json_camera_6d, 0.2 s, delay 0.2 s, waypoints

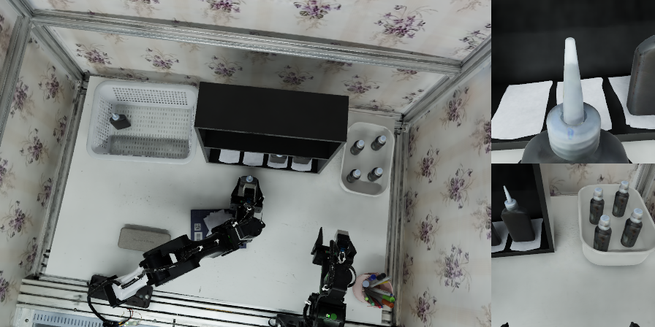R 256 206 1275, 18 -77 61, 98 20 -4, 70. L 9 62 1437, 10 -92 39, 99 13 4, 53. Camera 1481, 1 -23 -97
{"right": {"position": [0.256, 0.206, 1.275], "rotation": [0.095, -0.606, -0.790, 0.978, 0.204, -0.039], "gripper": 0.070}, "left": {"position": [0.009, 0.062, 1.437], "rotation": [0.090, -0.380, -0.921, 0.991, 0.129, 0.044], "gripper": 0.053}}

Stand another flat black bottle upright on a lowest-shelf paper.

{"right": {"position": [0.256, 0.205, 1.275], "rotation": [0.093, -0.603, -0.792, 0.981, 0.193, -0.032], "gripper": 0.071}, "left": {"position": [0.015, 0.046, 1.415], "rotation": [0.015, -0.339, -0.940, 0.994, 0.107, -0.023], "gripper": 0.047}}
